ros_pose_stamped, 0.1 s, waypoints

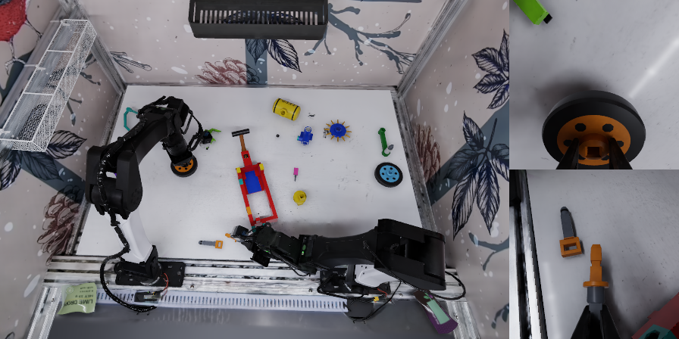R 96 22 34, 27 71 -66, 95 -32 4, 9. L 357 245 56, 1 0 -100, -85 -52 -1, 25. Camera -100 -22 908, 45 3 -89, 4 -100 -1
right_pose: {position: {x: 0.0958, y: 0.0216, z: 0.0343}, orientation: {x: -0.733, y: -0.539, z: -0.347, w: 0.226}}
right_gripper: {position: 0.0095}
left_pose: {position: {x: 0.3572, y: 0.2450, z: 0.0562}, orientation: {x: -0.872, y: 0.490, z: -0.002, w: 0.003}}
left_gripper: {position: 0.0252}

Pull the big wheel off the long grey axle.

right_pose: {position: {x: 0.1016, y: 0.0278, z: 0.0283}, orientation: {x: -0.737, y: -0.520, z: -0.369, w: 0.226}}
right_gripper: {position: 0.0000}
left_pose: {position: {x: 0.3592, y: 0.2451, z: 0.0562}, orientation: {x: -0.873, y: 0.489, z: 0.001, w: 0.002}}
left_gripper: {position: 0.0000}
